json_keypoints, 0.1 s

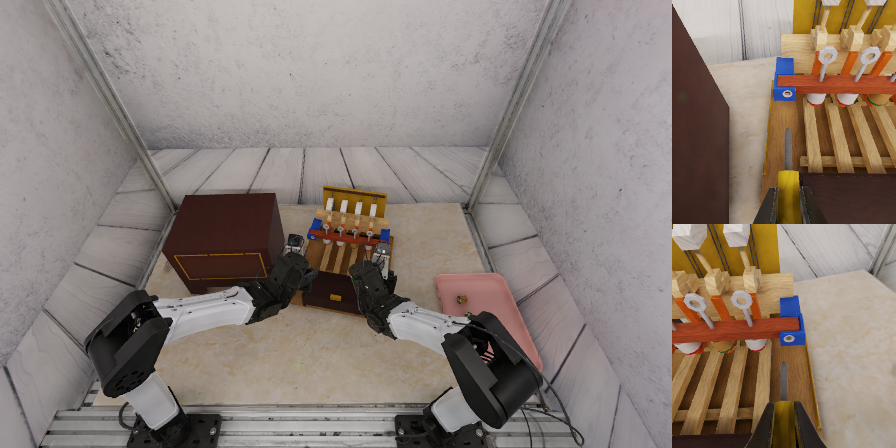R 375 -181 138, 88 -17 -44, -22 -97 -6, 14. L 380 31 146, 84 -17 -51, -19 -98 1, 14. Camera -129 -73 881, 67 1 -74, 0 -100 -1
{"right": {"points": [269.0, -161.1, 190.7, 378.4, -164.4, 138.7, 371.1, -197.6, 136.5]}, "left": {"points": [279.1, 51.5, 206.9, 377.2, 14.7, 146.0, 383.5, 48.0, 145.5]}}

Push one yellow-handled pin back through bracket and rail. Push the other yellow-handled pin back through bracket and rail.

{"right": {"points": [277.3, -165.9, 186.2, 381.6, -177.2, 127.1, 377.6, -196.8, 127.2]}, "left": {"points": [294.9, 47.7, 197.7, 393.2, 17.5, 135.1, 397.1, 37.1, 134.9]}}
